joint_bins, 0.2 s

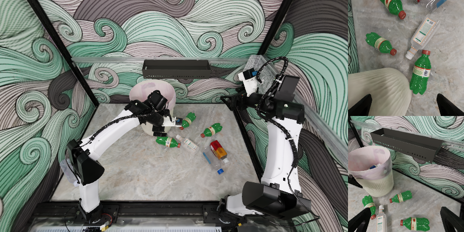R joints -20 88 106 -52 -50 -26, 392 -308 418, 77 53 -35, 57 -82 0, 94. L joints -39 115 118 -63 7 60, 365 -28 218, 30 -41 -86, -92 11 -37, 93. Camera -59 -63 801, 65 0 -76, 0 -100 0

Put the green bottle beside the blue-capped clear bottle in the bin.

128 128 128 128 128 128 255 128 133 124 130 128 137 254
